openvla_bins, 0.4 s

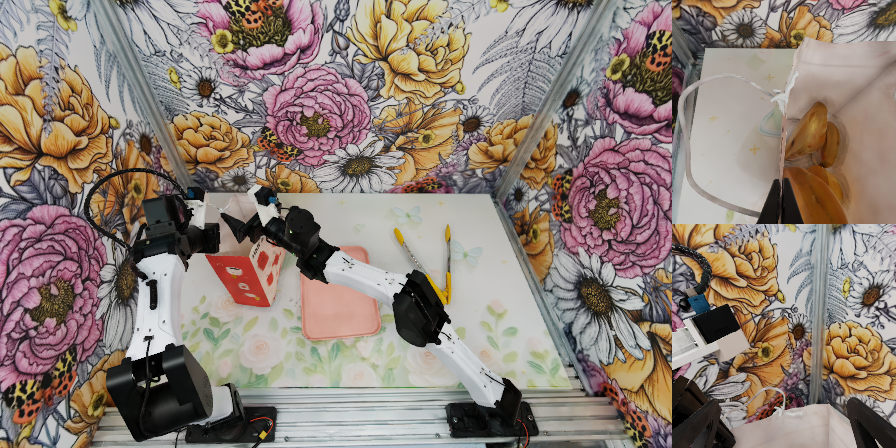R -235 -47 787, -84 -53 13, 51 -66 56, 92. L -306 22 814, 13 -13 98, 99 2 -13, 2. Camera 888, 1 -65 -76

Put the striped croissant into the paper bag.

165 140 107 128 128 128 254 128 128 128 128 128 128 0
